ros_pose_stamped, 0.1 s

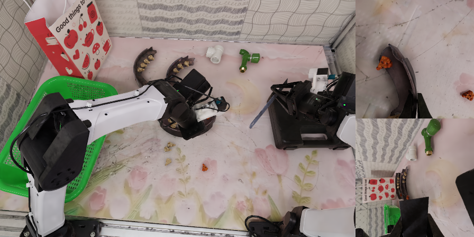R 377 -303 138, 70 55 -46, -20 -46 -86, 26. L 296 -74 51, 6 -40 -92, -94 -33 8, 6. Camera -3 -23 711, 45 2 -89, 1 -100 -2
right_pose: {position: {x: 0.3772, y: -0.3031, z: 0.1380}, orientation: {x: -0.807, y: 0.277, z: -0.280, w: 0.440}}
right_gripper: {position: 0.0255}
left_pose: {position: {x: 0.2960, y: -0.0742, z: 0.0507}, orientation: {x: 0.802, y: -0.561, z: 0.140, w: 0.150}}
left_gripper: {position: 0.0059}

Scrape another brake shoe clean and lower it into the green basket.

right_pose: {position: {x: 0.3772, y: -0.3031, z: 0.1378}, orientation: {x: -0.807, y: 0.278, z: -0.279, w: 0.440}}
right_gripper: {position: 0.0000}
left_pose: {position: {x: 0.2552, y: -0.0378, z: 0.1077}, orientation: {x: 0.661, y: -0.706, z: 0.162, w: 0.198}}
left_gripper: {position: 0.0000}
